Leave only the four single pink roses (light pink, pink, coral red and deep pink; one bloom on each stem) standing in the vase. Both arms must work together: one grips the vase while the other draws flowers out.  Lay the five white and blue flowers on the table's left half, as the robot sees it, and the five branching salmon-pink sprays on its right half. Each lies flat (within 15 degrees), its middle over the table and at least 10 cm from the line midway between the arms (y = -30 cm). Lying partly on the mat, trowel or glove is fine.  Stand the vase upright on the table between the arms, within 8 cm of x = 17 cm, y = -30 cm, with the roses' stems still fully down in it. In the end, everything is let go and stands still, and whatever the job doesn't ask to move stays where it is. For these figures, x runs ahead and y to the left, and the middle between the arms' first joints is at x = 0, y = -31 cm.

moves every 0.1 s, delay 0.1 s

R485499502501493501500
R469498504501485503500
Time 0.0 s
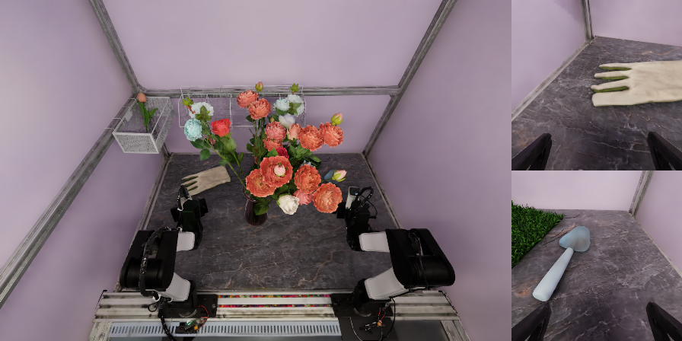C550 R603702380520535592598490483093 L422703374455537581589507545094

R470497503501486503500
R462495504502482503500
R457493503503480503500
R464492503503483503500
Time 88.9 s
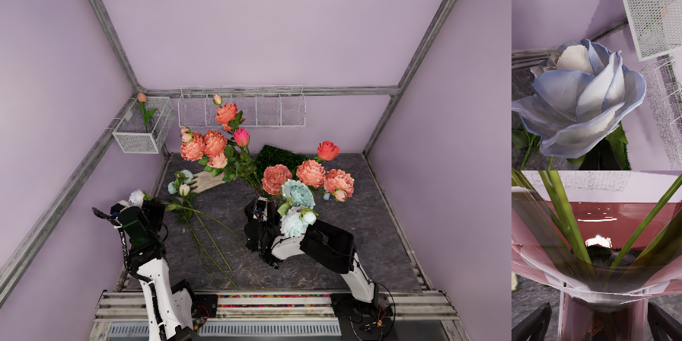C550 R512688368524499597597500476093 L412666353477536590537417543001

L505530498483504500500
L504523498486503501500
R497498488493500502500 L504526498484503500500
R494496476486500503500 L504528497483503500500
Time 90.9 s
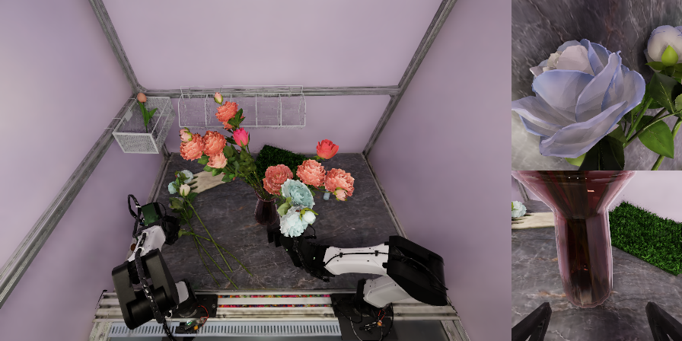C550 R524692352463531588592501538093 L416713348496588547527455585001

R486477514517467513500 L496501502499501504523
R488479506518467512500 L497492496500501504515
R491482500518468511500 L500484491
R489481494516474510500 L501483490
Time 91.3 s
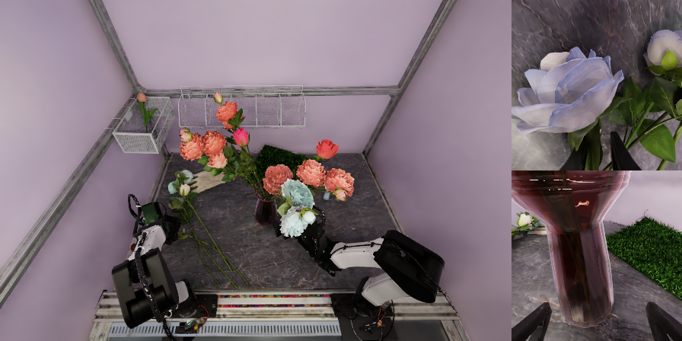C550 R526692358441519578580503560093 L415713348493588547529457585022

R486479492513481508500 L503481489
R486478492510488507500 L503483489
R490483494507493505500 L502482489
R494489497505496504500 L501482491
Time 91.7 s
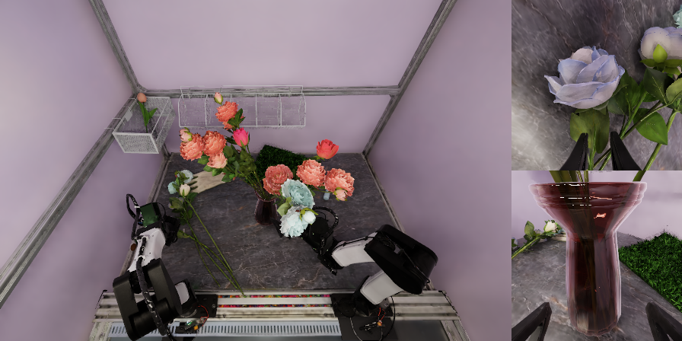C550 R523689357430511571571502570093 L416709345493588547531457585022

R496492498504498503500 L501483492
R497494499503499502500 L501485493
R499497500 L501485493
L501484493
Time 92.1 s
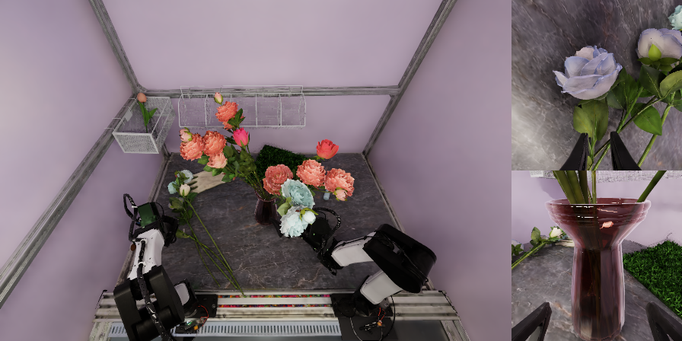C550 R522687357429506570570501572093 L416706343492588547531457585022

L502485494
R500502500 L502487496
R500502500 L502490497
L501491498
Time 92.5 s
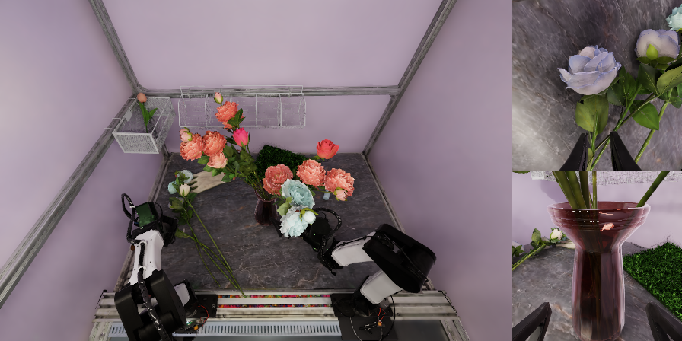C550 R522686357428506570570501572093 L416705342492588546531458585022

L501491499
L500491499
L500492500
L501495500
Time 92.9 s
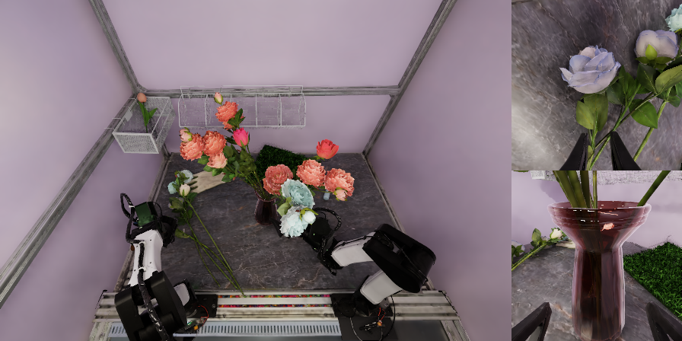C550 R522686357428506570570501572093 L416703342492588547530457585022

L502498500
hold
hold
hold
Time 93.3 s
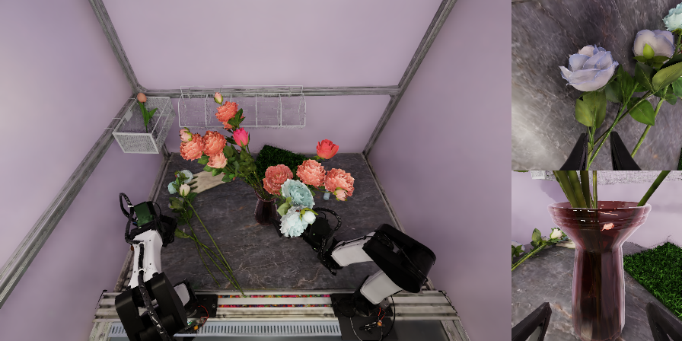C550 R522686357428506570570501572093 L416703342493588547530457585022

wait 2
R489501510502500502500 L504494504505504502500
R478500521505500505500 L509488507510507505500
R479496520505500505500 L509489507509507504500
R479484521507500507500 L512493509510509505500
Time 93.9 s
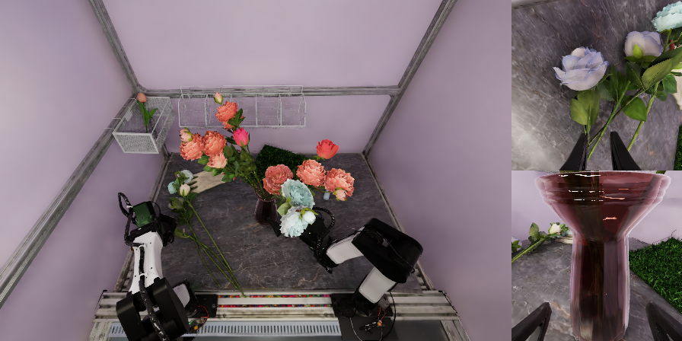C550 R519692360428509569569501572093 L417699343492585552533453582022

R480475521508500508500 L515499511511511505500
R477479524506500507500 L519499513513513507500
R478487522504500505500 L519494515516514508500
R487490513503500503500 L518490518517514509500
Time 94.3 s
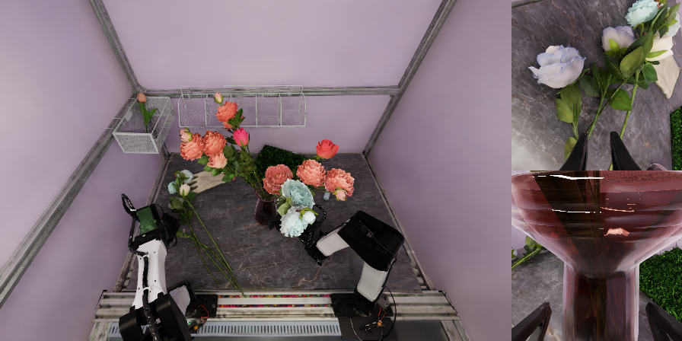C550 R512688367428502569569501572093 L422697345494577563546446570022

R493493507 L518489519518514509500
R497494504501500502460 L519489518518515510500
R497494503501500502460 L520488517518515510500
R497495503501500502460 L521486516519514510500
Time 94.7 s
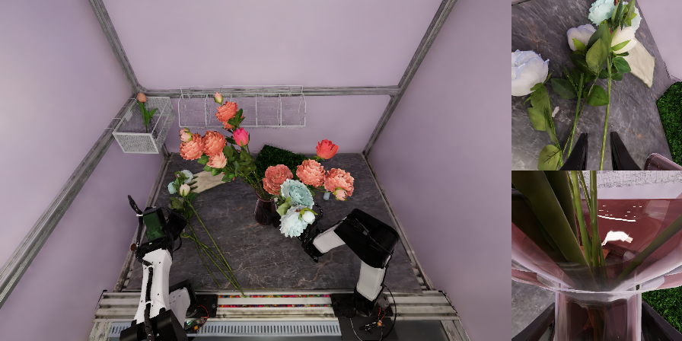C550 R511688368428501570570501572077 L427694349497566575559440554022

R497495503501500502460 L522485515519514510500
R497495502501500502460 L522484514520514510500
R498495501 L522483513520514510500
R500489502501502502490 L523482511520514510500
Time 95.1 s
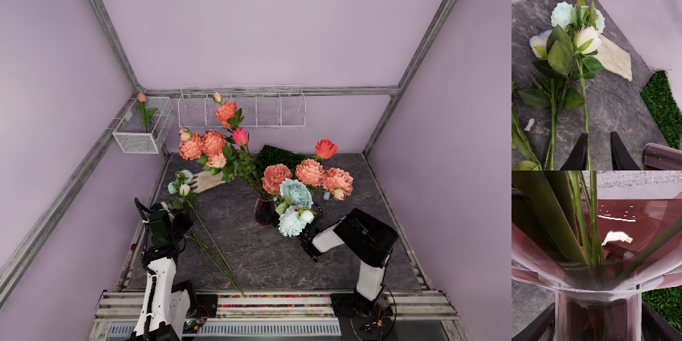C550 R510688369428501570570501572077 L434690353503552585571439535022

R501482502501505502490 L525481510520514510500
R502482503501511501490 L525480509521514510500
R504483503501515502490 L526479507521514510500
R507484504502520502490 L526478505521513509500
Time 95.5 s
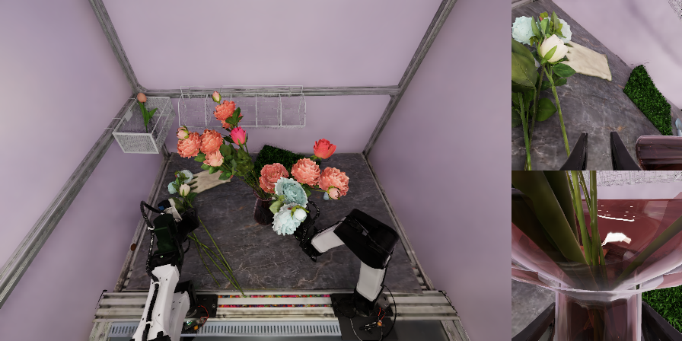C550 R509688369433503574574500567077 L441685355511538592580441514022

R510483505502523503490 L527476504522513509500
R511484506502525503490 L528475503522513509500
R513484507503526503490 L528475501522513509500
R514484508503527504490 L529474499522513510500
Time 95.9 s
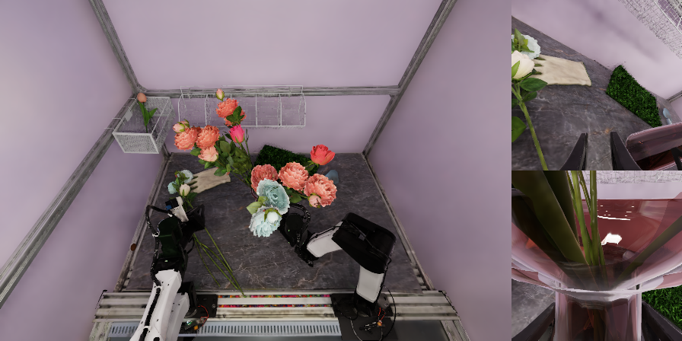C550 R508688367446504584584499554077 L449680356521523595585447494022

R516484508504528504490 L529473498523513510500
R517484509504529504490 L529472496523513509500
R517484509504529504490 L529472495523513509500
R517485509504529504490 L530472494522513509500
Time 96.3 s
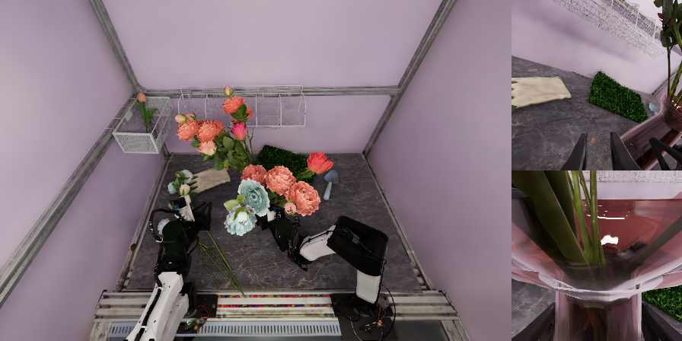C550 R508688367464504593593497536077 L457672356533506594587458473022

R518485508504530504490 L531473494522513509500
R517485507504527504490 L532476493521513509500
R517485505504525504490 L532476491521513509500
R515485505503520504490 L531477489522513509500
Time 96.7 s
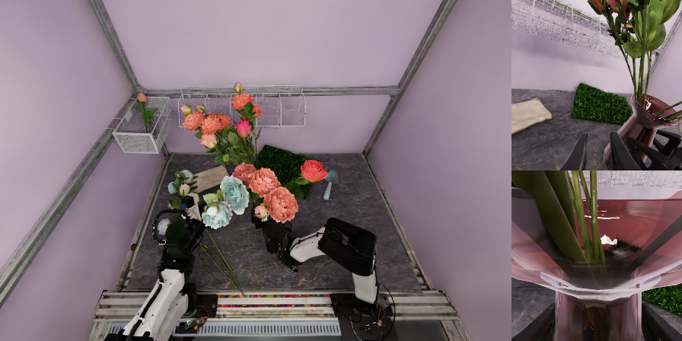C550 R508688368484502599599496517077 L467665355545494589585472455022

R513485504503516504490 L531476488522513509500
R512487504503512504490 L531476487523513508500
R510489504503510504490 L531476485523513508500
R509493503503508504490 L530475484524512507500
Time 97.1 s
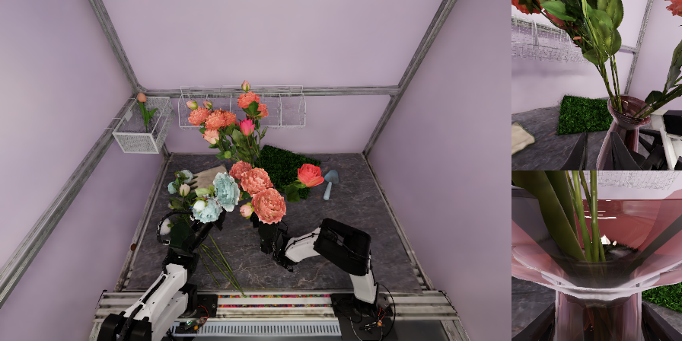C550 R509688368492502600600496508077 L476661354558485580579487440022

R508497503503506504490 L529473481524512507500
R508497503503505504490 L528473480525512506500
R507497503502504503490 L525474481523511505500
R506496502502503502490 L520478484520509504500
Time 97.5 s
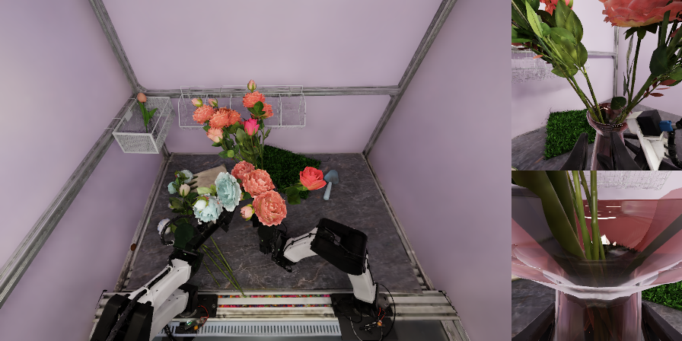C550 R510688368495500600600498505077 L484656350568477570572503431022

R506496502501502501490 L517480486517507503500
R505496502 L514483489514505502500
R505496502 L513487491511504501500
R505496502 L511490493509504501500
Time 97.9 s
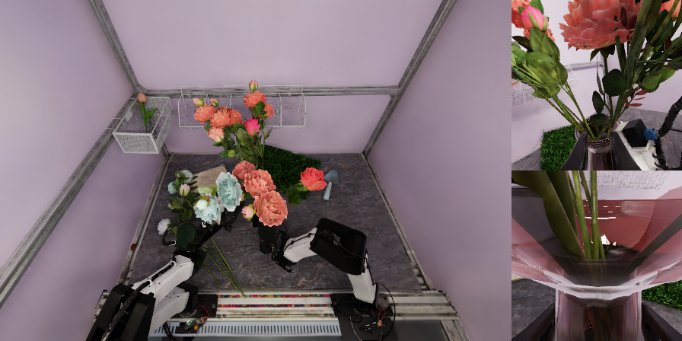C550 R510688368496500600600499504077 L489652347573471561567515427022

R504496501 L511491494508503500500
R503496500 L510491494507503500500
R503496500 L510492494507503500500
R503496500 L507492496506502500500
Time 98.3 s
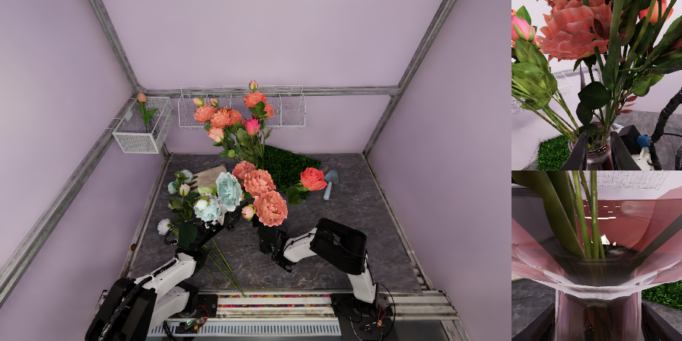C550 R510688368496500600600499504077 L493650346576469556564521426022

R503496500 L505495497505502499500
R503496500 L504496497503501499500
R503497500 L503497497
R503497500 L503497496
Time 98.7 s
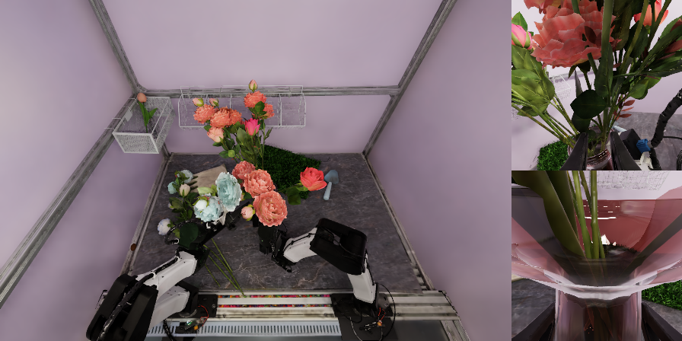C550 R510688368496500600600498504077 L494649346577468555563523426022

R503497500 L501497497
R502497501 L501497498
R501497501 L500497498
R501497501 L500498499
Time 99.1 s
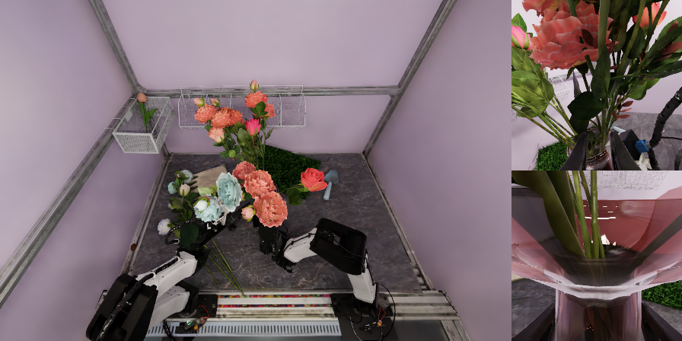C550 R511688368496500600600498503077 L494649345577467554562524426022

R500497501
R500497501
R500497501 L500502501
R500497500 L500503501
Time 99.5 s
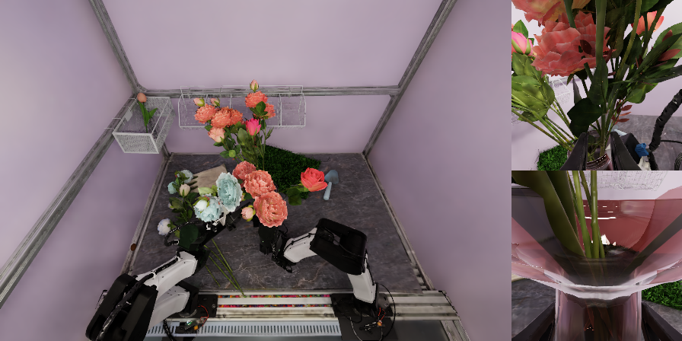C550 R511688368497500600600498503077 L494648345577465554563525426022

R500497500 L500503501
R499498500 L500503501
R499498500 L500503501
R500498500 L500503501
R500498500
R499498500
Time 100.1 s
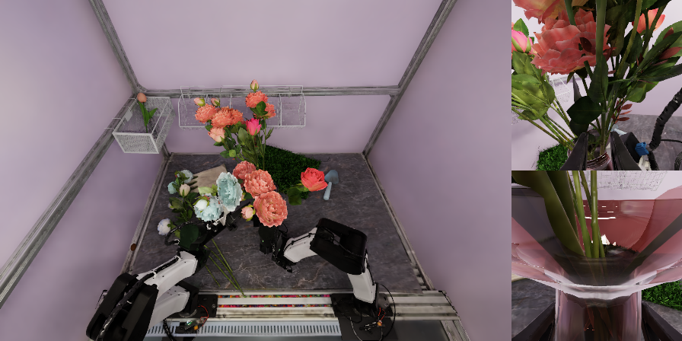C550 R511688368497499600600498503077 L494648345577466554563524426022

R500498500
R499498500 L505493498502502496506
R499498500 L509484496505503492506
R500498500 L513480498505503492500
R499498500 L512475501505502492500
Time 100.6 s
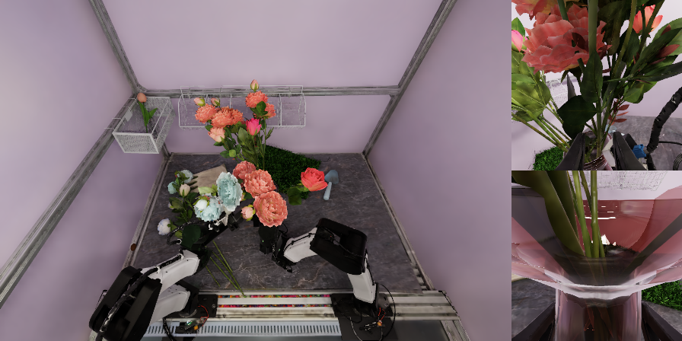C550 R511688368497500600600498503077 L498649345578464552561523424028

R499498500 L510473504505500493500
R499498500 L509478506503500495500
R499498500 L505487505502500497500
R499498500 L502491504
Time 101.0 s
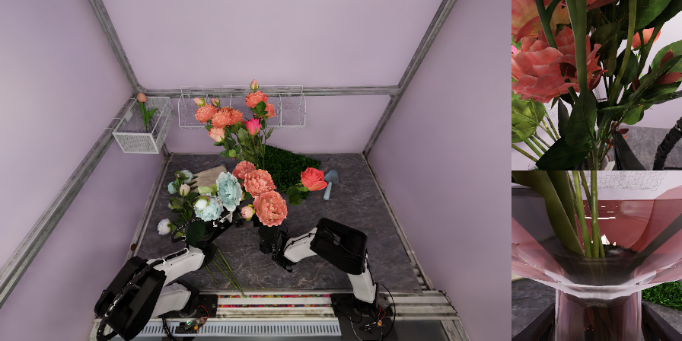C550 R511688368497500600600498503077 L501643346576458550562523425028

R499498500 L501494502500499499485
R499498500 L500493501501500499485
R499498500 L500493501501500499479
R499498500 L500493501501500499486
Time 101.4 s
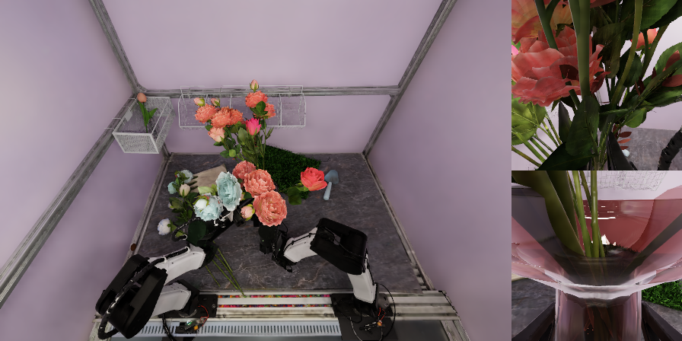C550 R511688368497500600600498503077 L501642347575458551563523426004

L501495499
R499498500 L501496499
R499498499 L500496499
R499498499 L500496499
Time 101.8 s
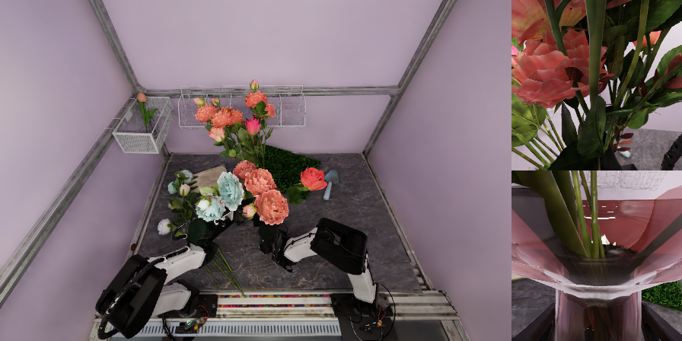C550 R511688368497500600600498503077 L501642347576458550562523425002

L497487495
R499498499 L494477492
L488464487501500498499
L486459486
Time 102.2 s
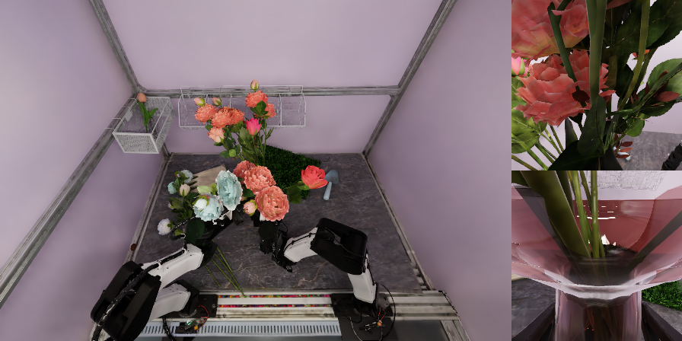C550 R511688368498500600600498502077 L500635344575456549562524426002

L481455486498501497499
L478453487495501497499
L473453486493501497499
L471453485493502497499
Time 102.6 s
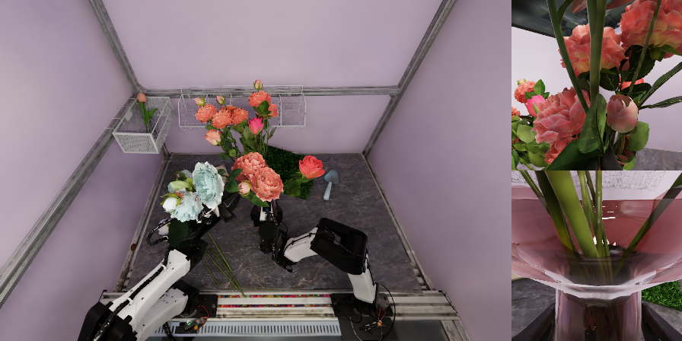C550 R512688368498500600600498502077 L492615337572449547564524427002

L468457487492502496499
L467461490490503496499
L465465491489503495499
L462464490490504494499
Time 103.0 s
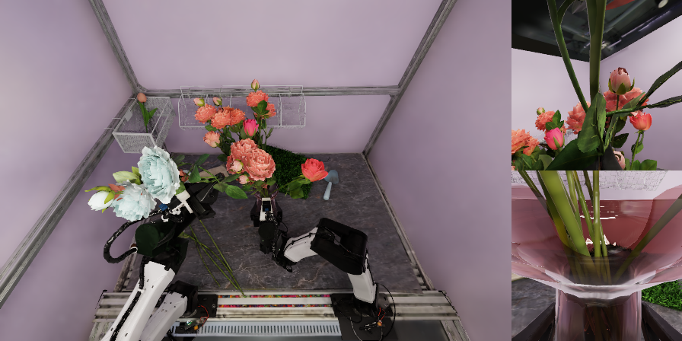C550 R511688368497500600600498503077 L478595330567444548567520429001

L465460487491505496499
L469454483492507497500
L485470487493509498500
L497491495492510498500
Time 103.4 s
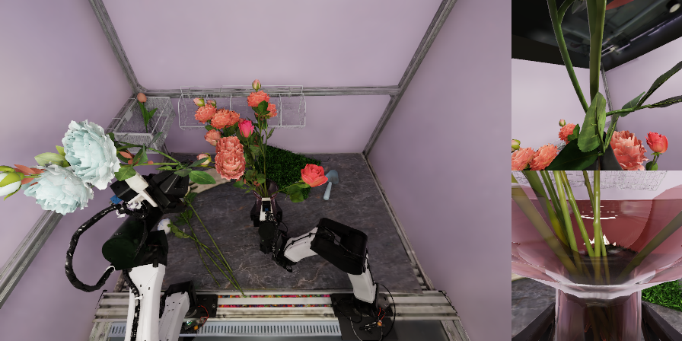C550 R511688368497500600600498503077 L465578324563442551571519433001

L503507503491510498500
L500509508492506498499
L498508511492503498500
L497508513493502498500
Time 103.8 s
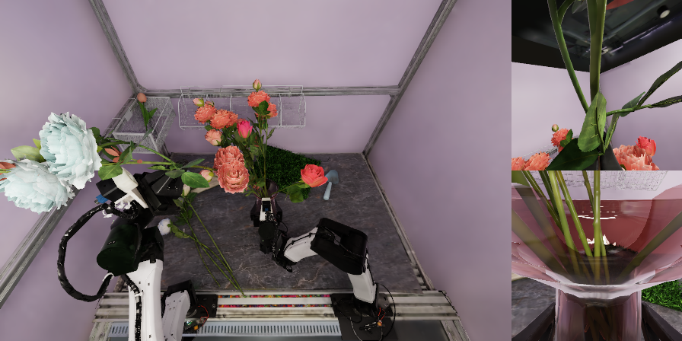C550 R511688368497500600600498503077 L467578321568443546566518427001

L496508513493501498500
L496507512494500498500
L497506509496500498500
L498504505
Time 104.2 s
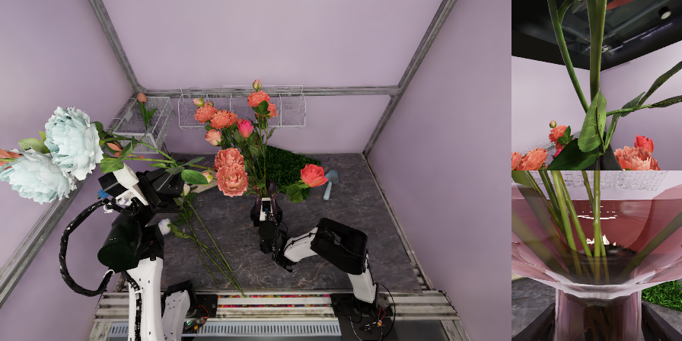C550 R511688368497500600600498503077 L467579324567444548565513425001

L499502502
hold
hold
hold
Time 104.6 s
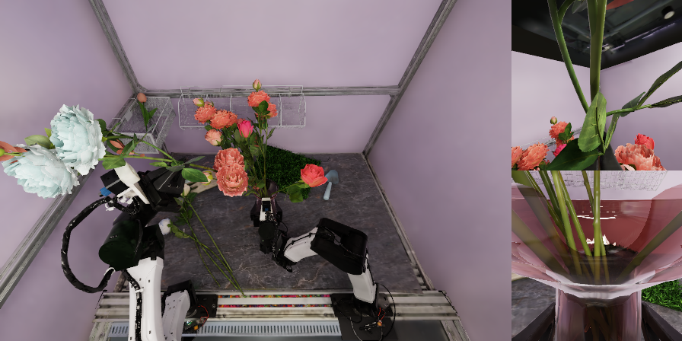C550 R511688368497500600600498503077 L467580325567445549565512425001

L500498499
L500498499
L499498499
L500498498
L500498498
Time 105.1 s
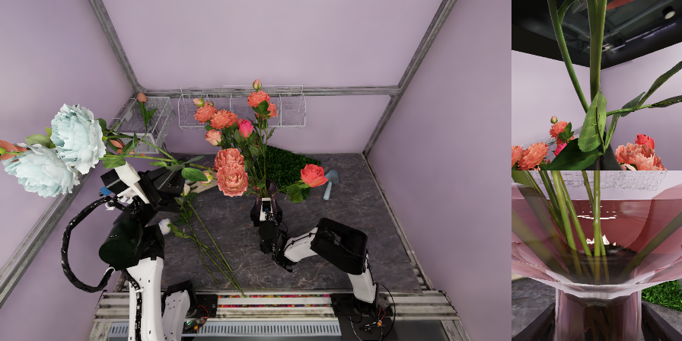C550 R511688368497500600600498503077 L466580325567445550565511425001

L500498498
L494497507498494501500
L488495515495489501500
L483495522492485501499
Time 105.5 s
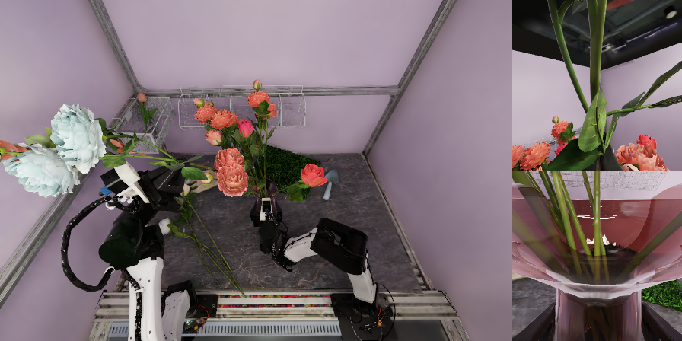C550 R511688368497500600600498503077 L465580327565446553568510427001

L479495526491483501499
L474502532488480501499
L469508537485479501500
L466516540483478502499
